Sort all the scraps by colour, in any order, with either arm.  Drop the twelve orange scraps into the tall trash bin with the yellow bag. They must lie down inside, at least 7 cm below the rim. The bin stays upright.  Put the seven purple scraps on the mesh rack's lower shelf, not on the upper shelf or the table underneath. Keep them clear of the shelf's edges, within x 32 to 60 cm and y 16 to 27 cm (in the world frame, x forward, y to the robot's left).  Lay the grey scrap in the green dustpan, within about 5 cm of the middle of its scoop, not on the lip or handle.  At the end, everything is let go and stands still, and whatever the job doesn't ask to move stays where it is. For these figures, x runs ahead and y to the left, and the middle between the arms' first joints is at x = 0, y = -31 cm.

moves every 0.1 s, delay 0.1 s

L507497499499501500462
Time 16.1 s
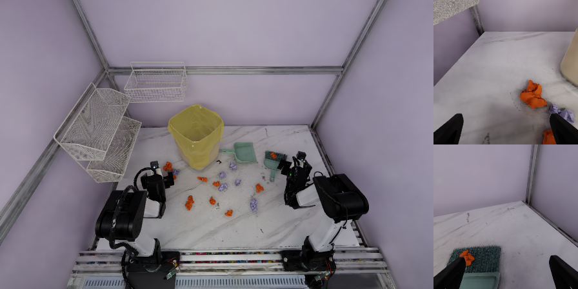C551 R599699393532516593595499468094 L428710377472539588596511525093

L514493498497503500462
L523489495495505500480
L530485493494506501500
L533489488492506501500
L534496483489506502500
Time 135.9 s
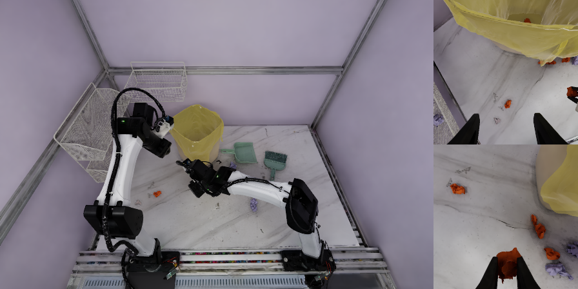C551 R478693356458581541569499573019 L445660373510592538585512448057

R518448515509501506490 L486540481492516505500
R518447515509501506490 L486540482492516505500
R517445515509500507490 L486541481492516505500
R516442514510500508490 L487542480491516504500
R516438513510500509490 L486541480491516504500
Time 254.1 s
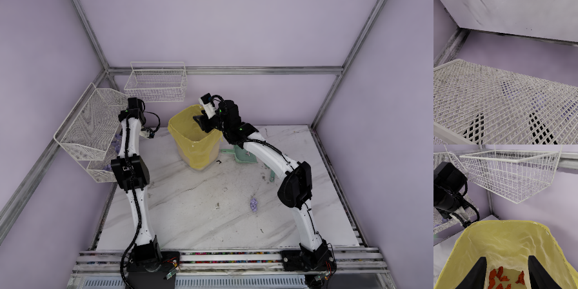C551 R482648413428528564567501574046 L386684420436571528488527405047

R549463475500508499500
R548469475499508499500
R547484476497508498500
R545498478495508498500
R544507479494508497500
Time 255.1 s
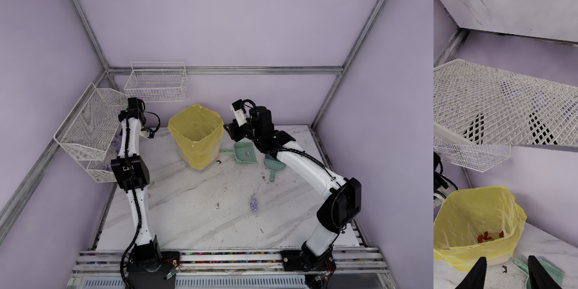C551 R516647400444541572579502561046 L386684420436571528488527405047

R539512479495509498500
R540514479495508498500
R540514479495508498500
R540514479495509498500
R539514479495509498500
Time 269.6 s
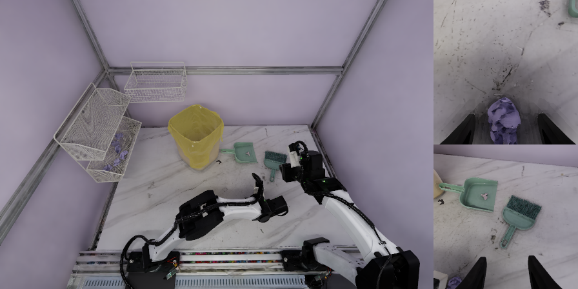C551 R577681370487566573598499519046 L546724344505584554599502489066

hold
hold
L501500499500500500460
L500501499500500500460
L500500499500500500460
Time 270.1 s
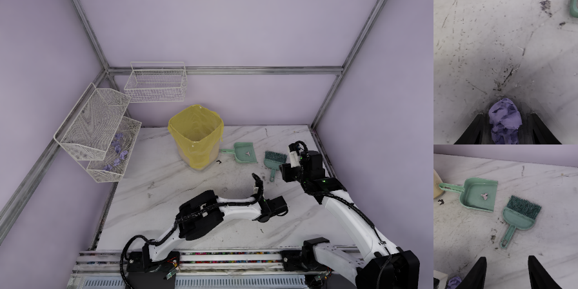C551 R577681370487566573598499519046 L546724344504584555599502489038

L501500498500500500480
L501500498500500500487
L500500497500500500487
L487483501498504505487
L474466505497508510490
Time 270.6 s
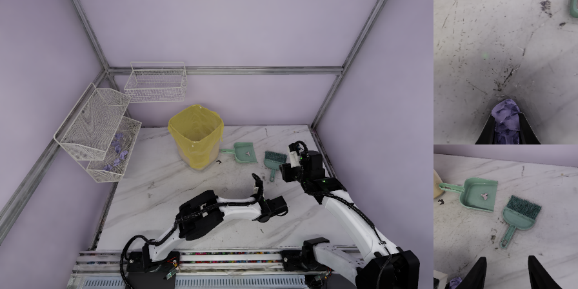C551 R577681370487566573598499519046 L546724344504584555599502489021

L460453507495513515490
L451440509494514516490
L445441508492516517490
L441450504491517520490
L442465499489517521490
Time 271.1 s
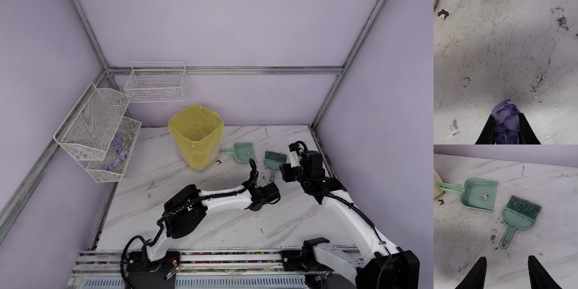C551 R577681370487566573598499519046 L531709349496585552595519477021

L446474497489516520490
L450478496490515518490
L451478496490514516490
L451477497491513515490
L452477497491513514490
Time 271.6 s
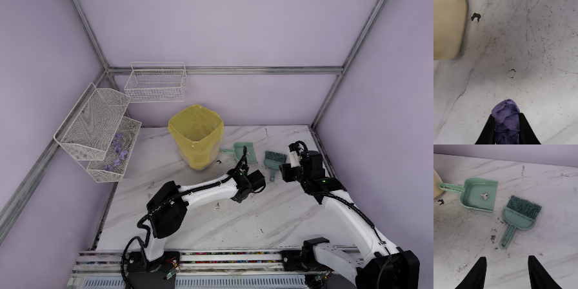C551 R577681370487566573598499519046 L512700351483587545583537459021

L453478497491513514490
L453479497491512514490
L452480498491512514490
L451481498492512515490
L450481499492512515490
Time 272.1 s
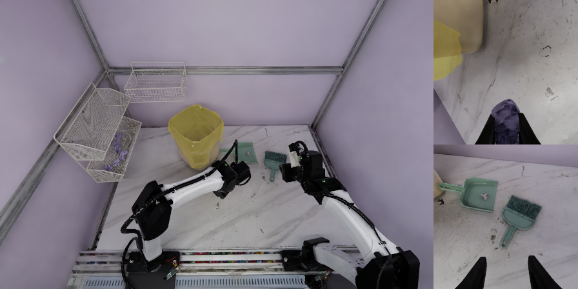C551 R577681370487566573598499519046 L495695352473588540569547445020

L451481500493512516490
L451480501493511516490
L451480502493511516490
L451479502492511516490
L451479502492510517490
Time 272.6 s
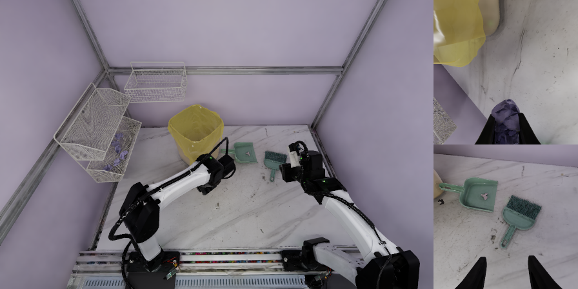C551 R577681370487567573598499519046 L478690354461585536553552433020

L451478502492511517490
L451478501492511518490
L453478501492510517490
L453476501492510517490
L453476501492510517490
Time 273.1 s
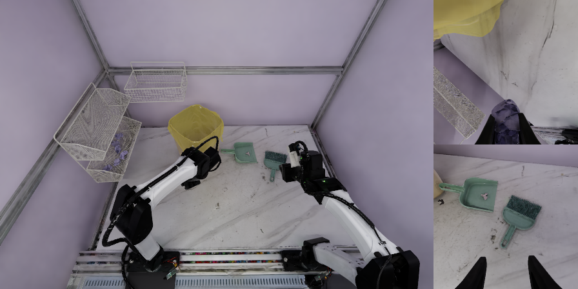C551 R577681370487567573598499519046 L461685357448579532534554423020

L454475500492510516490
L454473499492510516490
L454472499492510516490
L455473499492510516490
L455473500492509516490
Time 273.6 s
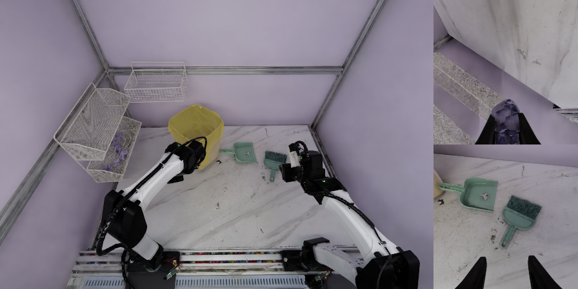C551 R577681370487567573598499519046 L444677359437572531517551415020

L456472502492509516490
L458472504493508516490
L459472506492507517490
L459473509492506517490
L459475513491503517490
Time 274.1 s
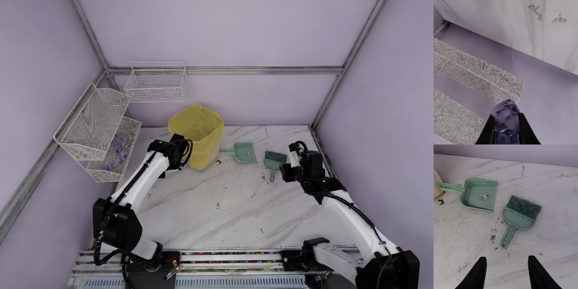C551 R577681370487567573598499519046 L427670361426562527501540409020

L460475517491502518490
L462478524491500518490
L464483528490499519490
L465489531490498516490
L465493531490498514490
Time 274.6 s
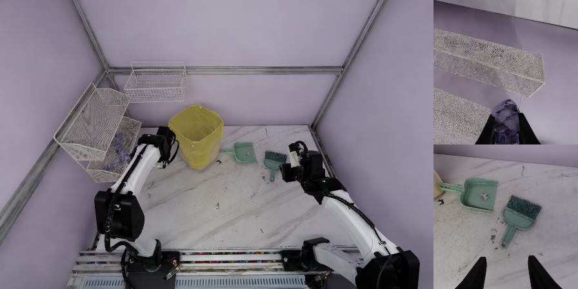C551 R577681370487567573598499519046 L411667367414549517494523403020

L467494529491498511490
L468500528493499505490
L470506527494500499490
L471510527494500495490
L474515525495501489490
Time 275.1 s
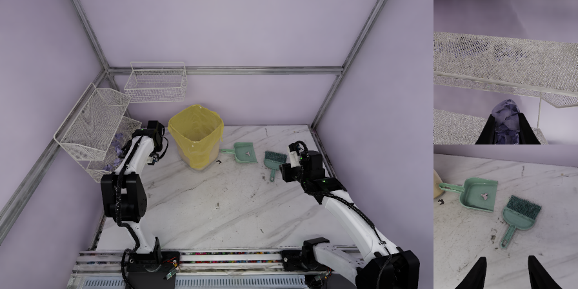C551 R577681370487567573598499519046 L397671377410543506496507400020

L480518522497501485490
L486518517498502484490
L491514514500502486490
L494512512500502486490
L496510511501501487490
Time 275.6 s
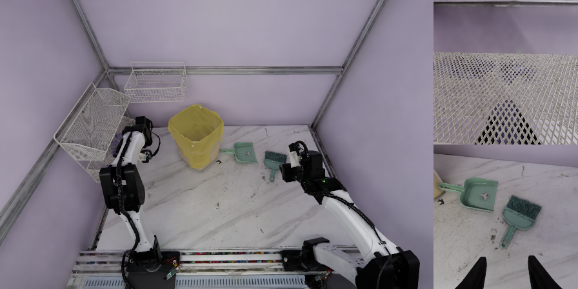C551 R577681370487567573598499519046 L388678382416554502498500400020

L496509509501500487490
L498508506501500488490
L499508504500500489490
L499507504500500490490
L498506504500500490490
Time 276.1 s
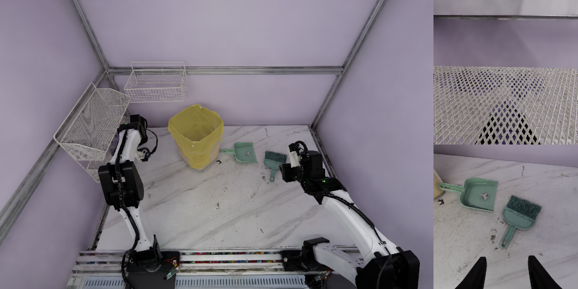C551 R577681370487567573598499519046 L385682384422562500499500400020

L498505504501500491490
L500502503501500492490
L502500502502500494490
L503499503502501495490
L503498502502501496490
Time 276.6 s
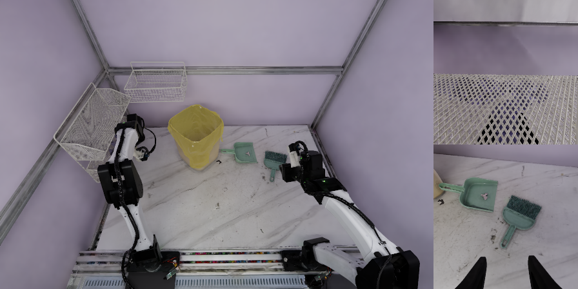C551 R577681370487567573598499519046 L384684385425566500500500400020

L503498502502501496490
L503498501501500496490
L502497501501500497490
L501497501
hold
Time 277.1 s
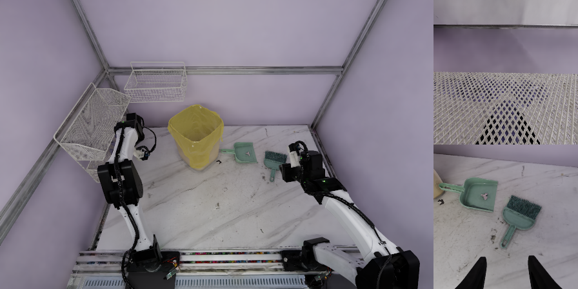C551 R577681370487567573598499519046 L385684385427568501499500400020

hold
hold
hold
hold
L500499501501500500523
L500499500501500500523
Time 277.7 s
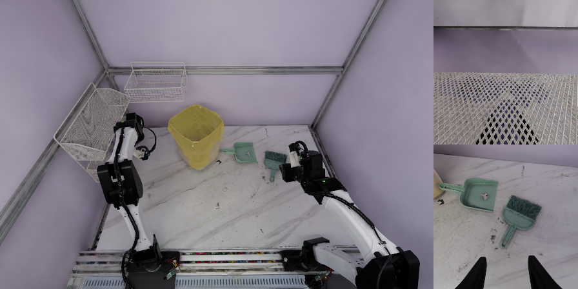C551 R577681370487567573598499519046 L385684385428569501499500400023

L501499500501500500517
hold
L500497500500500505500
L498494501501500510500
L498491501501500514500
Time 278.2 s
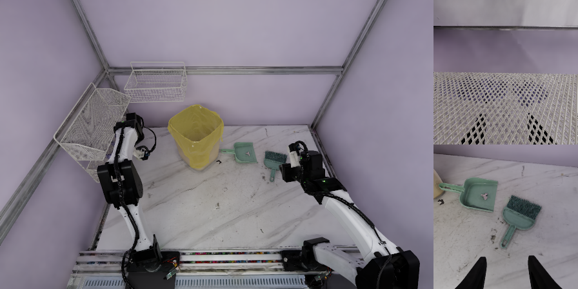C551 R577681370487567573598499519046 L385684385427569501499500400042

L498489500501500517500
L502484500502501519500
L504479500503502520500
L506473498505503520500
L509470496505503520500
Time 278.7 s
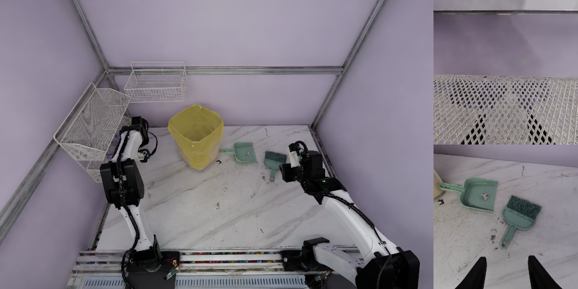C551 R577681370487567573598499519046 L384684385417555500500499400042

L516466493506504519500
L522464491507505519500
L529461487508506517500
L530457484510506515500
L530457481512505511500
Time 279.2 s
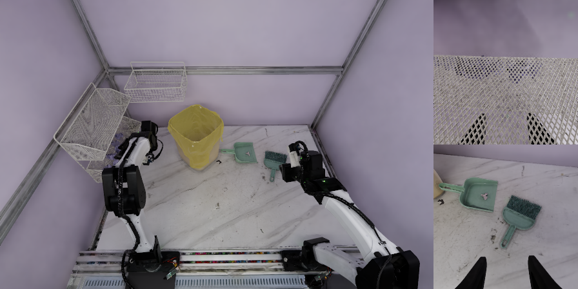C551 R577681370487567573598499519046 L391676382408539508492502400042

L531460478513505506500
L528473481513503497500
L524486482512502488500
L525500487511499482500
L530506492512498477500
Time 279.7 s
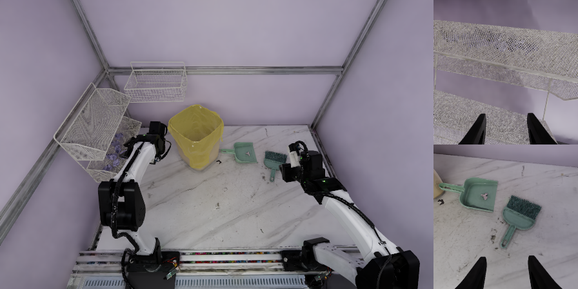C551 R577681370487567573598499519046 L402667377409538518487515402042

L538507495513496475500
L542512495512495473500
L541516495509494474500
L538518494506494476500
L532516495504494479500
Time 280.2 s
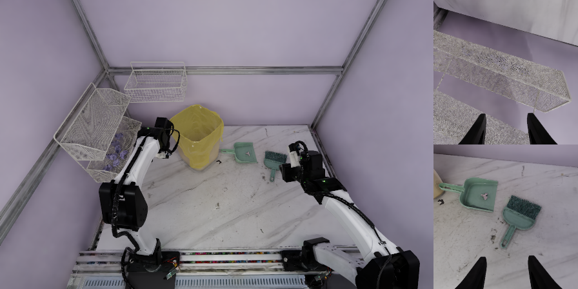C551 R577681370487567573598499519046 L414668377423560522498533406042

L527513495503495483500
L524510496503496486500
L521508497502497489500
L519506499502497491500
L516504500502498493500
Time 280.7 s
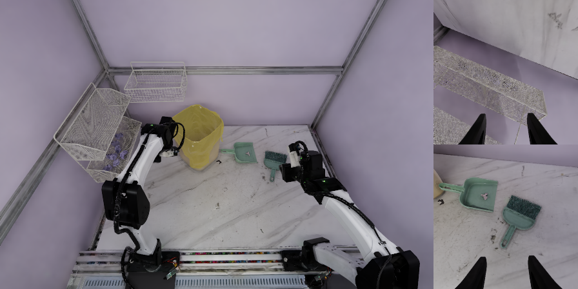C551 R577681370487567573598499519046 L422672376434572521511537408042

L515504500502498494500
L512503499501499495500
L512502500501499495500
L512502500501499495500
L511502501501500497500
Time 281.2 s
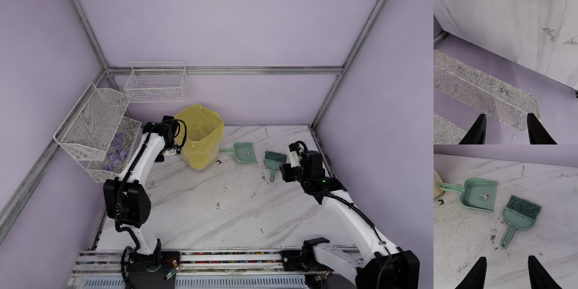C551 R577681370487567573598499519046 L426673376438576521516538409042

L509502500
L507501500
L506501500
L505501500
L505501500
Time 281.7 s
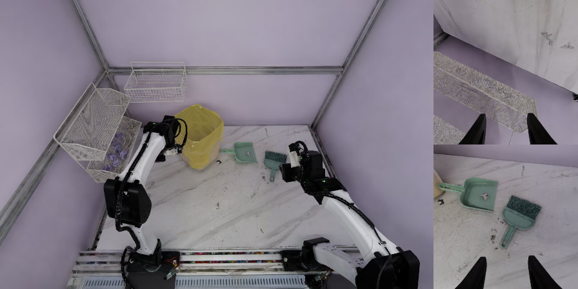C551 R577681370487567573598499519046 L427673376439577521517538409042

L504501500
L503501500
hold
hold
hold
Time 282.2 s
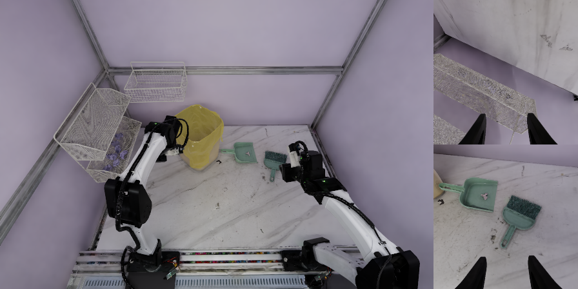C551 R577681370487567573598499519046 L428673376440577522517539409042

hold
hold
hold
hold
hold
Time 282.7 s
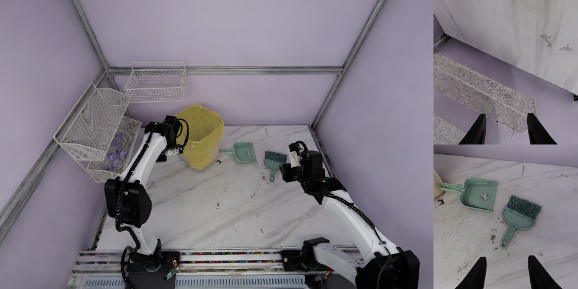C551 R577681370487567573598499519046 L428673376440577522517539409042

hold
hold
hold
hold
hold
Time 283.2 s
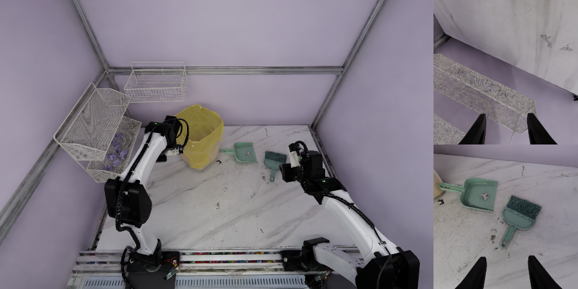C551 R577681370487567573598499519046 L428673376440577522517539409042

done
